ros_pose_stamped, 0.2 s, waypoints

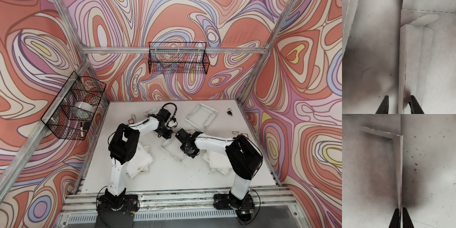R 277 -87 22, 24 -3 -97, -64 -75 -14, 5. L 388 43 31, 14 -31 -94, -63 -76 16, 27. Camera -118 37 871, 64 -1 -77, -1 -100 1
right_pose: {position: {x: 0.2769, y: -0.0866, z: 0.0217}, orientation: {x: -0.929, y: 0.350, z: -0.117, w: 0.029}}
right_gripper: {position: 0.0051}
left_pose: {position: {x: 0.3878, y: 0.0431, z: 0.0314}, orientation: {x: 0.931, y: -0.321, z: 0.118, w: 0.127}}
left_gripper: {position: 0.0271}

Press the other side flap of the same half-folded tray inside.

right_pose: {position: {x: 0.2769, y: -0.0866, z: 0.0217}, orientation: {x: -0.929, y: 0.350, z: -0.116, w: 0.030}}
right_gripper: {position: 0.0000}
left_pose: {position: {x: 0.3933, y: 0.0395, z: 0.0283}, orientation: {x: 0.925, y: -0.334, z: 0.126, w: 0.130}}
left_gripper: {position: 0.0270}
